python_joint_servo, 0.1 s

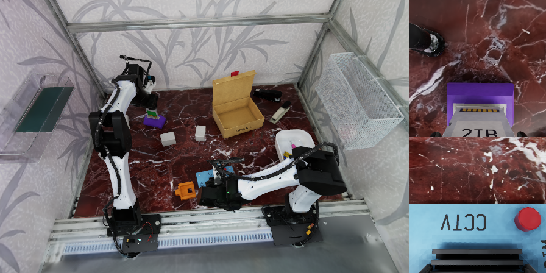R joints 84 92 44 -28 43 69, 141 -29 50, 69 11 -71, 16 -99 0, 64. L joints -2 124 113 -56 4 15, 512 263 126, 38 -10 -92, -33 -94 -3, 56. Camera -199 32 872, 57 -2 -82, -6 -100 -2
right.servo_j([1.461, 1.613, 0.772, -0.481, 0.753, 1.201])
right.gripper.move(0.064)
left.servo_j([-0.043, 2.170, 1.969, -0.979, 0.071, 0.263])
left.gripper.move(0.056)

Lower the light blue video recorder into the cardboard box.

right.gripper.move(0.022)
left.servo_j([-0.042, 2.168, 1.914, -0.929, 0.073, 0.264])
left.gripper.move(0.014)
